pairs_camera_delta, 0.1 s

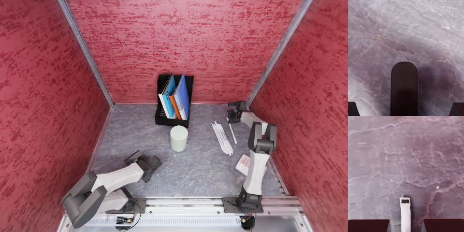R 428 52 1080, -2 6 100, 100 -3 2, 5. L -203 333 846, -48 7 87, 73 -51 45, 31. Camera 880, 1 -63 -77

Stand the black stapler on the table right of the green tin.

R: position x=+2 y=-1 z=-4 rotation rx=+0.8 ry=-0.9 rz=+0.1 grip=-2 | L: grip=-31
